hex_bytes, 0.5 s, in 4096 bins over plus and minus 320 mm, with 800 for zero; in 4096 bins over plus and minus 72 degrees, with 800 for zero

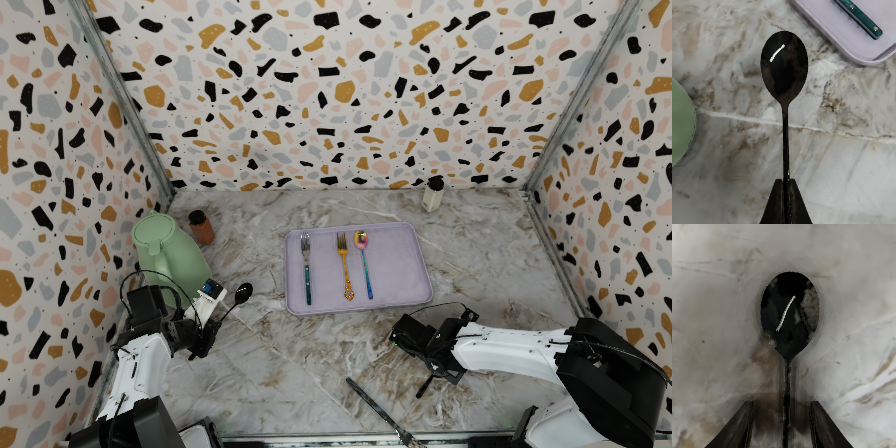R 253 861 317, 31 88 36, 76 0 -66, 39. L -267 800 364, 32 78 54, 86 -1 -50, 5. Camera 875, 0 77 64, 100 0 0

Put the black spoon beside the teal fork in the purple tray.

80380180180080080093D800800800800800800FFF
